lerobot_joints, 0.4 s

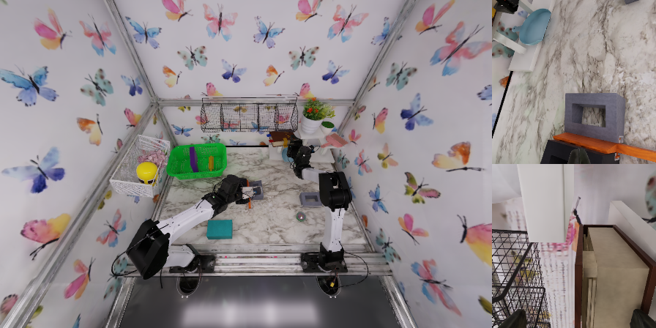R joints 8 125 81 46 2 89, 622 -226 210, 100 10 2, 2 0 -100, 72. L joints -39 76 48 -5 7 48, 292 38 185, 56 -62 -55, -79 -19 -59, 0. Camera -124 59 888, 64 0 -77, 0 -100 0
{"right_j1.pos": 8.2, "right_j2.pos": 125.5, "right_j3.pos": 80.9, "right_j4.pos": 45.5, "right_j5.pos": 1.9, "right_j6.pos": 89.2, "right_grip.pos": 75, "left_j1.pos": -39.3, "left_j2.pos": 76.4, "left_j3.pos": 48.3, "left_j4.pos": -5.4, "left_j5.pos": 6.9, "left_j6.pos": 48.5, "left_grip.pos": 0}

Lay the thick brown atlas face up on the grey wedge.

{"right_j1.pos": 8.3, "right_j2.pos": 127.3, "right_j3.pos": 80.8, "right_j4.pos": 45.5, "right_j5.pos": 2.0, "right_j6.pos": 89.5, "right_grip.pos": 61, "left_j1.pos": -39.3, "left_j2.pos": 76.4, "left_j3.pos": 48.3, "left_j4.pos": -5.4, "left_j5.pos": 6.9, "left_j6.pos": 48.5, "left_grip.pos": 0}
